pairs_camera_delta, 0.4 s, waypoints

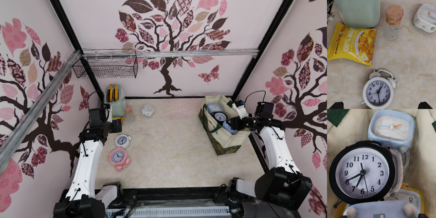R 397 64 797, -26 -3 96, 93 -27 24, 66. L -278 84 767, -6 -6 100, 100 -7 5, 70. Camera 891, -1 -64 -77

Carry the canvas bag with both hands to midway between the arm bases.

R: position x=+24 y=-39 z=-60 rotation rx=-2.0 ry=+7.0 rz=+7.5 grip=-22 | L: position x=+151 y=-20 z=+47 rotation rx=+2.4 ry=+19.3 rz=+9.5 grip=-22
